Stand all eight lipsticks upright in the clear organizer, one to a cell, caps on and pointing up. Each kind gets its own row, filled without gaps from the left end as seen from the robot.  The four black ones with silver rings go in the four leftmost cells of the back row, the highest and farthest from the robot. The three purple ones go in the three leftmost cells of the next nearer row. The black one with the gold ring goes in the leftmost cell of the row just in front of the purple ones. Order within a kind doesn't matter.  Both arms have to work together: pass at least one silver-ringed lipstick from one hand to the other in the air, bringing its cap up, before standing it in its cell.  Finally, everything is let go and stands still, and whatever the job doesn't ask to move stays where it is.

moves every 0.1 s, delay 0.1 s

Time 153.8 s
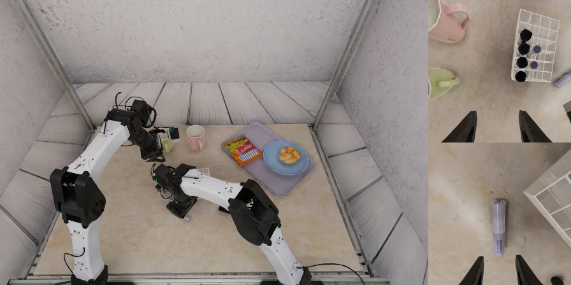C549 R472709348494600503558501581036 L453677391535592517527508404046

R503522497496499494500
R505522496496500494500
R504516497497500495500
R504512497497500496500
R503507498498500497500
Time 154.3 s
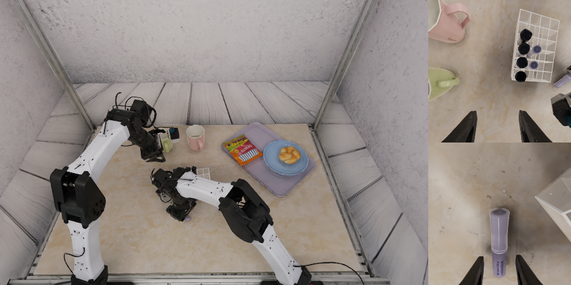C549 R472717348500600499558501581036 L453677391535592517527508404046

R504505497
R504503497
R505502497
R505502497
R505502497
R505502497
R505502497
R504502497
R503502498
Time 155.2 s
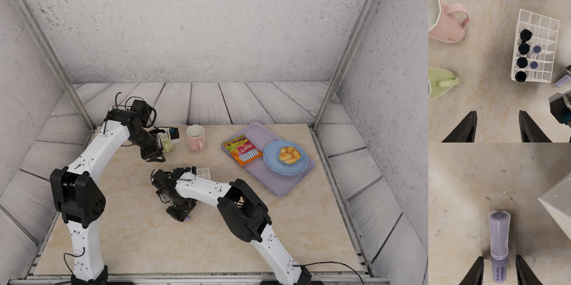C549 R472718348501600498558501581036 L453677391535592517527508404046

R502502498
R501501499
hold
hold
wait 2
R500500500500500500472
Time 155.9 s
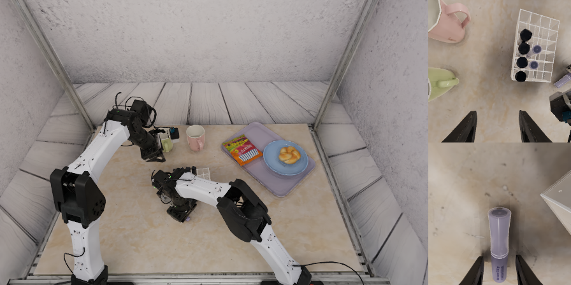C549 R473718347502600498558501581036 L453677391535592517527508404046

R500500500500500500472
R500498500500500501486 L502499498500500498500
R500496500501500501494 L505498496499500496500
R500485500502500503494 L512495489497500490500
R501475500504500506493 L520488484495500484500
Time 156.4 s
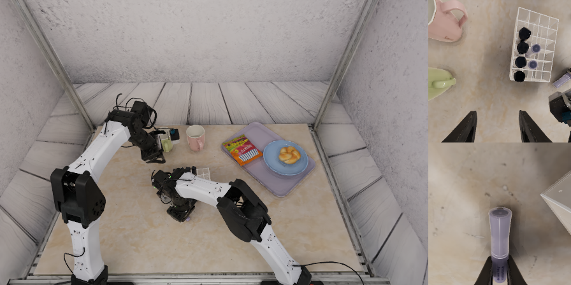C549 R473718347502600498558501581015 L453679390536592515526505404046

R511468498507498512490 L527483477493500478500
R520461498509496519490 L533478473492499474500
R527450505515493532490 L536476470491499471500
R525443515520490543490 L537475471491498470500
R517439531524488552490 L539474472491499469500
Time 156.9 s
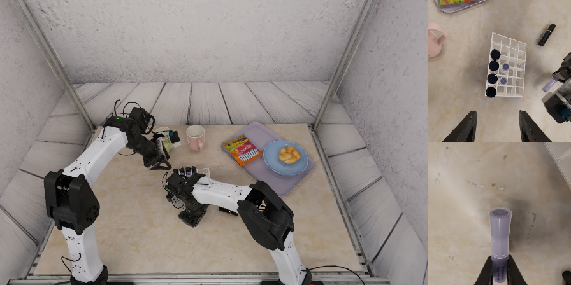C549 R488710341487599503554505584015 L462676379559581505526487404046

R503436543527485557490 L540474472491499468500
R484438552528483555490 L538474475491500470500
R475440553527481551490 L535474478492499471500
R469446543524483541490 L529476486495499477500
R471453532520485533490 L523481490497500482500
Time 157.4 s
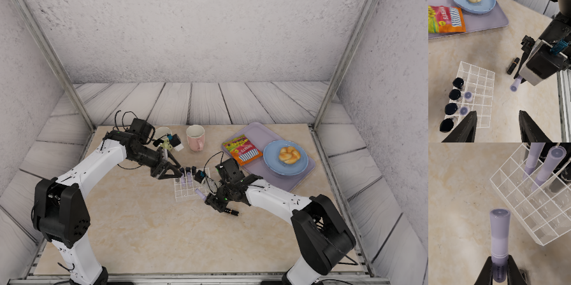C549 R493695358436574521542510590015 L473673368580560497521468408046

R478467517514488522490 L517485496499500487500
R486477509509492515490 L513490498500500491500
R492481505507495510490 L509491499500500494500
R495483505506497508490 L506490499501500496500
R496486504506497507490 L504489499501500496500
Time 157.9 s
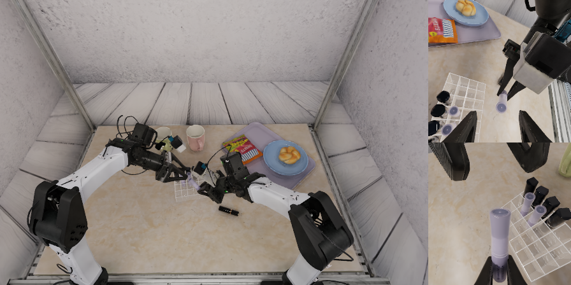C549 R488691361425563520533509594015 L477672368585553497519465408046

R497487504505498506490 L503489499501500496500
R498489504505499505490 L503490498500500497500
R499491502503499504490 L503490498500501497500
R499493501502499502490 L503491498
R500494500 L502493499
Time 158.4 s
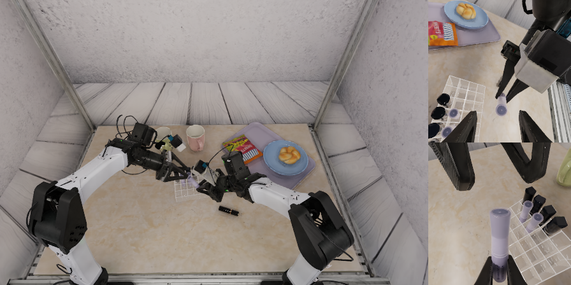C549 R487689362421558521530507595015 L477671367586551497518465408046

R500495500 L502495500
R500496500 L501496501
R500496500 L501496501
R500496501 L500497501
R500497500
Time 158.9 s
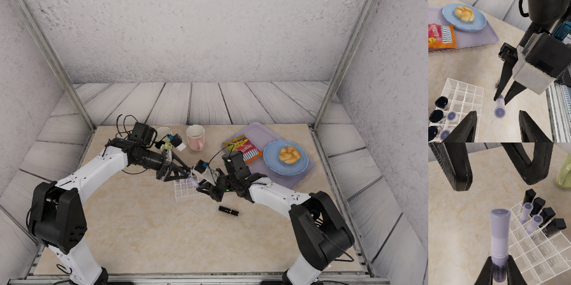C549 R487688362421558521530507595015 L478669368586550497517465408046

hold
hold
hold
hold
hold
R500499501 L503506498500500500495
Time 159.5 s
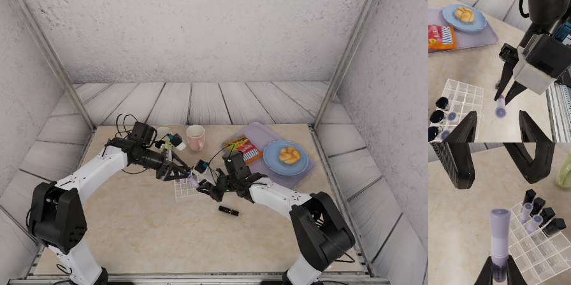C549 R487688362421558521530507595015 L478669367586550497517464408046

R500499502 L506511496500499500495
R500499501 L508516494500499500494
L509520494500499501494
L506516499501499501494
L503513503502498501494
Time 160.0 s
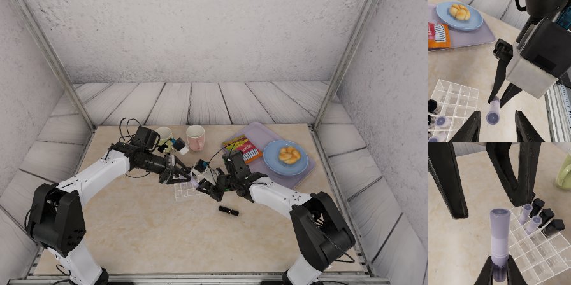C549 R487687362421558521530507595015 L481672364587550495516463408035

L500510504502498501494
L499510504501498502494
L498509503501498502494
L498509502500498502494
L498508502500499502494
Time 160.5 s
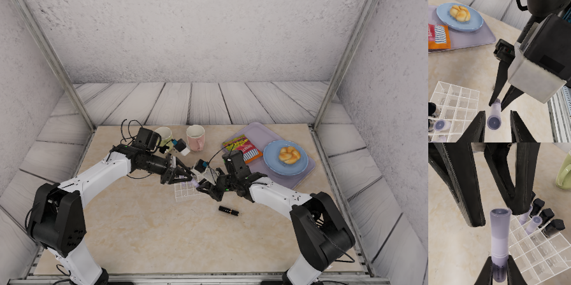C549 R487687362421558521530507595015 L481673365587550496516465408024

L499505502500499501494
L499503502501499501494
L500502501500500500494
L500502500499500500494
L500501500499500500494
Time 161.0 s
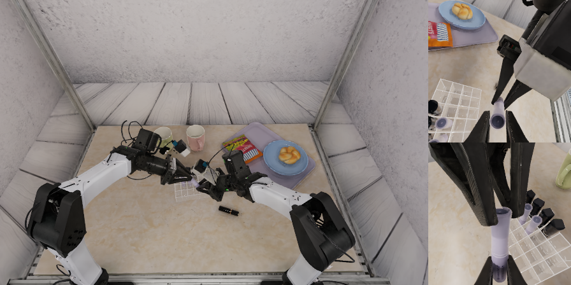C549 R487688362421558521530507595015 L481674365586550497517465408016

L500501500499500500495
R501499500500501500524 L500501499499500500492
R503498500500501500524 L500501499499500500492
R512493497500500500518 L497501501501497502493
R521489494 L494500503502493504490
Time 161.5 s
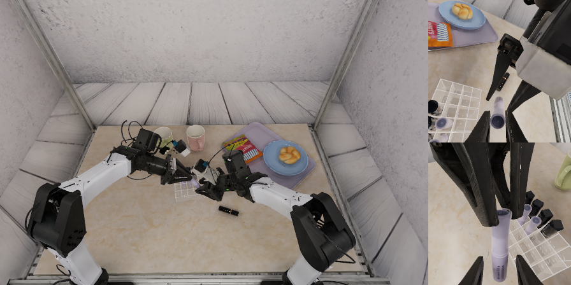C549 R487686362421557522530506595037 L481675365586551498518465408016

R526497491498501493500 L486497509505483510490
R526508487496500487500 L479490515509474514490
R532527482492500474500 L471485522514464519490
R542539481491502464500 L466484527516457523490
R552547478490503455500 L464488531515456524490
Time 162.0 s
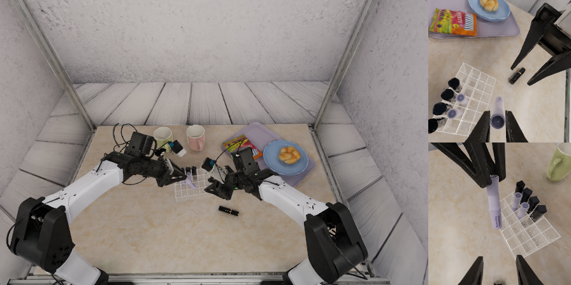C549 R498685361432569524534501594037 L474673367572565526549480415016

R560553475489503450500 L462492532513456523490
R560551474489503450500 L465499529510463518490
R558550476488503452500 L470501523507471514490
R547545480489502461500 L479501516505481509490
R537538483489501470500 L487502510503489506490
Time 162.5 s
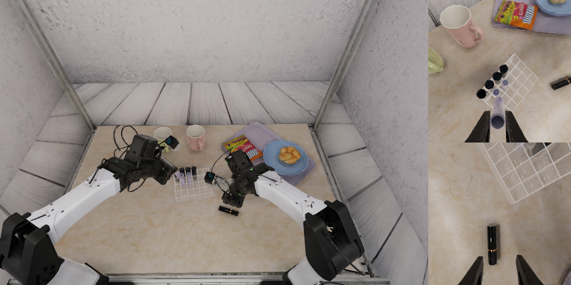C549 R515698355477595519536491593037 L464673375540573555579502439016

R524529488491501480500 L493502506502494503490
R515523491492500486500 L496501504501496502490
R508517492494499491500 L498501503501497501490
R505514493495499494500 L499501503
R504511492495499495500 L499501503
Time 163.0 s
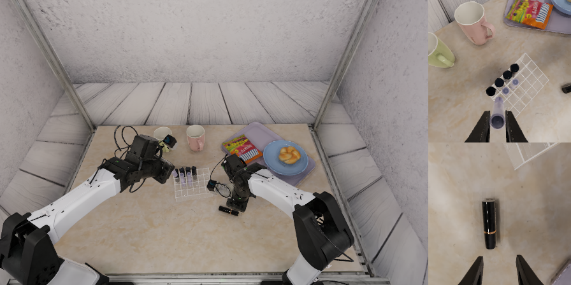C549 R521703354491599515536490593037 L463673376536574557582504442016

R503511492495499496500 L499501502
R503511492495499496500 L500500502
R503511492495499496500 L500500502
R503510493495499496500 L501499502
R502507494496499497500 L501499502
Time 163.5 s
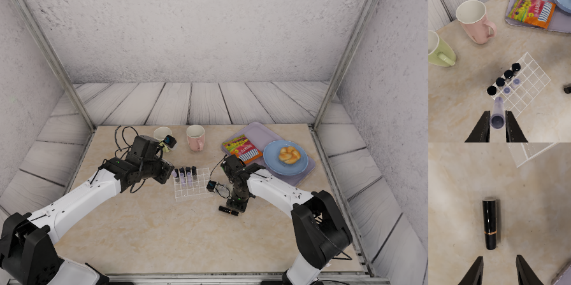C549 R521705353493599512535491593037 L462674376535574558582505444016

R502503497 L501499502
hold
hold
hold
hold
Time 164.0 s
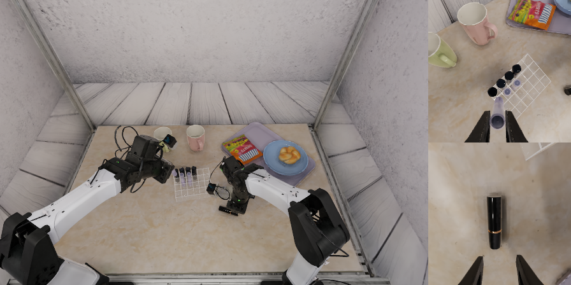C549 R521706352494599510534493594037 L463673376535573558582505444016

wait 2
R498502499 L501504500499501501490
R496504498 L501507501
R497504498 L502515502496501502490
R498504498 L503521502495501503490
R500503499 L503524503494501504490
R500503499 L502523503494501504490
R500503499 L502516502496501503490
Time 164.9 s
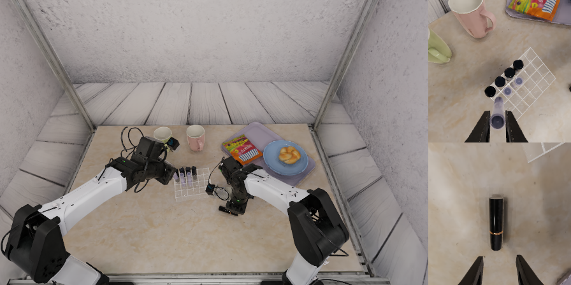C549 R521706351495599510533493594037 L463681377532578553582504443016

R500503499 L502510502497501502490
R500503499 L501503501
R500503499
R500503499 L501497501
R500503498 L501497501
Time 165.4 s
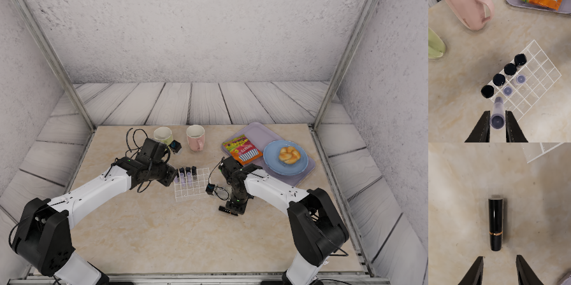C549 R520706351494599510534492594037 L463685378531580551582504443016

R501503498 L501497501
L501497501
L501497500
hold
hold
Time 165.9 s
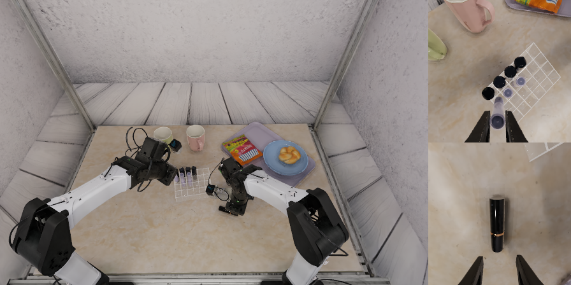C549 R521707351495599510534493594037 L464683378532579552582504443016

L499501498
hold
hold
hold
hold
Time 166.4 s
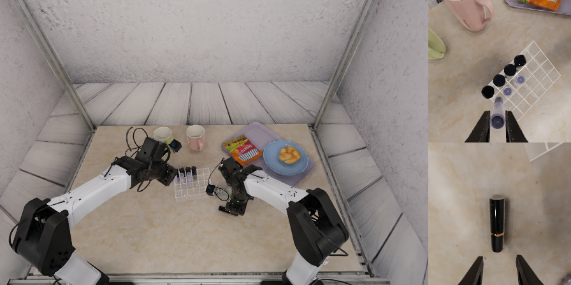C549 R521707351495599510534493594037 L464684378531580551582504443016

hold
R500502500 L501501502500499499490
R499505501499500499500 L502502503499498499490
R499506501 L502502503
R499507501498500499500 L502502502
R499506502498500499500 L500503501
R499506502498500499500 L500504500
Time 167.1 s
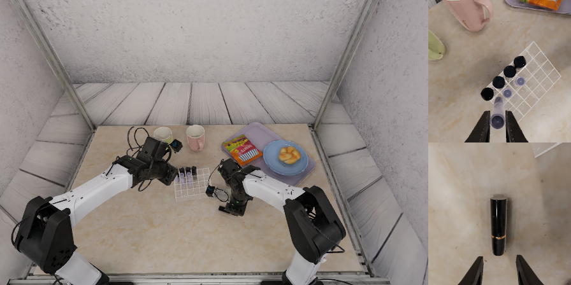C549 R521710351496600507534495594037 L464684378531580551582504442016

R498507502498500499500 L500505500498498499490
R498506503498500499500 L500507501
R498505504498500499500 L500507501498498499490
R497504504 L500507501
R497503505499500499500 L500506502498498499490
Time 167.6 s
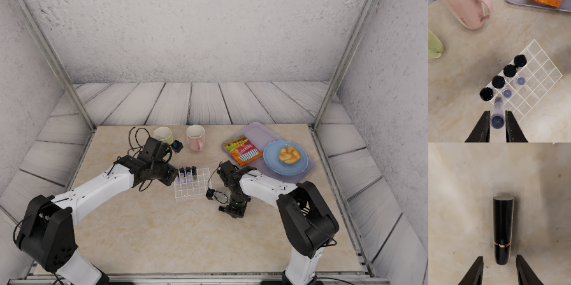C549 R521714350499600502534498594037 L464686378531581550582504442016

R496502506 L500507503
R496503506499500499500 L501509503498498500490
R496504506 L501508502
R496504506499500499500 L501506503498498500490
R496502506 L501507503
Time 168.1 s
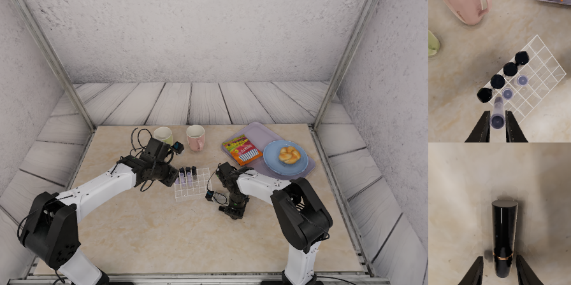C549 R521718350501600499534501594037 L464689379530583548582504442016

R496500506500500500500 L501508503498499500490
R496498506 L501508501
R495497506 L501509501498499500490
R496497506 L501508502498499501490
R496497505 L501508502
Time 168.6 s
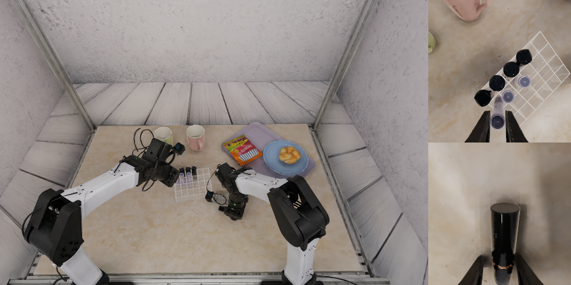C549 R521719350502600498534501594037 L465692379528584546582504442016

R496497505 L501508502
R496497505 L501509501498500500490
R496497504 L501508501
R498497503 L500507502
R499498501 L500503502
